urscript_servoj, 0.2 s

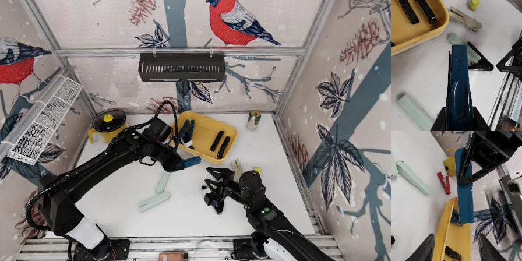R joints 30 37 15 9 -20 -71, 218 -108 190, 61 77 -20, 43 -11 90, 49. L joints -40 93 85 -54 24 10, 261 1 204, 8 -58 -81, -83 -49 26, 26. Camera -128 -54 869, 65 -1 -76, -1 -100 0
servoj([0.5196, 0.6502, 0.2670, 0.1594, -0.3468, -1.2369]) # right
rq_move(117) # right
servoj([-0.6945, 1.6221, 1.4885, -0.9383, 0.4102, 0.1687]) # left
rq_move(183) # left

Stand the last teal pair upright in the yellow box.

servoj([0.5932, 0.6817, 0.3592, 0.0775, -0.1842, -1.1060]) # right
rq_move(115) # right
servoj([-0.6641, 1.7159, 1.5233, -0.8243, 0.3186, 0.0801]) # left
rq_move(236) # left
